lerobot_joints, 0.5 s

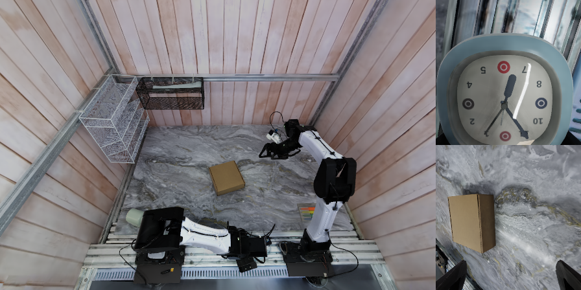R joints 3 114 97 -64 -34 -7, 408 -191 137, 10 57 -81, 24 -81 -54, 92. L joints -91 101 56 -28 -5 -15, 8 -51 17, 9 -29 -95, -97 -25 -1, 91. Camera -121 61 878, 64 0 -77, -1 -100 -1
{"right_j1.pos": 2.7, "right_j2.pos": 114.0, "right_j3.pos": 96.9, "right_j4.pos": -63.5, "right_j5.pos": -34.1, "right_j6.pos": -6.8, "right_grip.pos": 99, "left_j1.pos": -91.5, "left_j2.pos": 100.6, "left_j3.pos": 55.7, "left_j4.pos": -28.3, "left_j5.pos": -5.4, "left_j6.pos": -14.6, "left_grip.pos": 98}

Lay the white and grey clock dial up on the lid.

{"right_j1.pos": 2.7, "right_j2.pos": 114.0, "right_j3.pos": 96.9, "right_j4.pos": -63.5, "right_j5.pos": -34.1, "right_j6.pos": -6.8, "right_grip.pos": 100, "left_j1.pos": -90.8, "left_j2.pos": 97.4, "left_j3.pos": 57.8, "left_j4.pos": -32.9, "left_j5.pos": -5.2, "left_j6.pos": -13.4, "left_grip.pos": 70}
